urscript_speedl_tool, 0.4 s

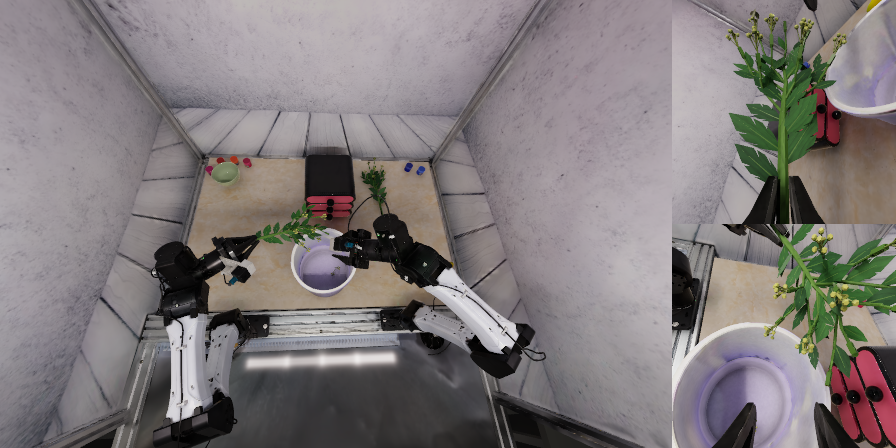R 42 613 199, -81 55 22, 10 -25 96, 41. L -198 613 214, 77 15 62, 20 87 -46, 7. Camera 900, 6 91 41, 100 -6 0

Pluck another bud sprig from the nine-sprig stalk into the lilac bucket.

speedl(in_tool([0.005, 0.009, -0.003, 0.02, -0.01, -0.02]), a=5) # right
rq_move(136) # right
speedl(in_tool([0.000, 0.005, 0.001, -0.01, 0.03, -0.01]), a=5) # left
rq_move(255) # left
